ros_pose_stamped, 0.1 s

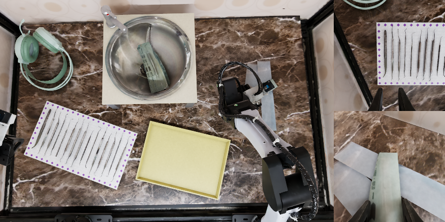R 457 -309 16, 39 -68 -62, -86 -51 1, 44. L 292 482 151, 30 -12 -95, -34 -94 1, 20. Camera 282 2 885, 13 1 -99, -1 -100 -2
right_pose: {position: {x: 0.4568, y: -0.3090, z: 0.0159}, orientation: {x: 0.784, y: -0.443, z: 0.375, w: 0.221}}
right_gripper: {position: 0.0443}
left_pose: {position: {x: 0.2925, y: 0.4817, z: 0.1507}, orientation: {x: 0.971, y: -0.172, z: 0.161, w: 0.033}}
left_gripper: {position: 0.0201}

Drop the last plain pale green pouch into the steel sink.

right_pose: {position: {x: 0.4605, y: -0.3124, z: 0.0475}, orientation: {x: 0.785, y: -0.444, z: 0.374, w: 0.217}}
right_gripper: {position: 0.0284}
left_pose: {position: {x: 0.2925, y: 0.4817, z: 0.1507}, orientation: {x: 0.971, y: -0.172, z: 0.162, w: 0.033}}
left_gripper: {position: 0.0205}
